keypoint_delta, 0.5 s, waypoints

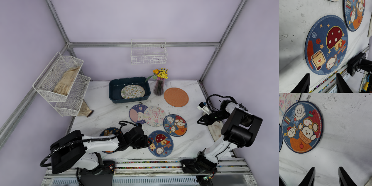R 431 802 404, -50 85 15, 76 35 54, 39. L 54 814 257, 66 74 16, 75 -66 -4, 41. Camera 877, 0 77 64, 100 0 0

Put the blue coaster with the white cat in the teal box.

R500500500503502502497498498 L494503491493511496497502495
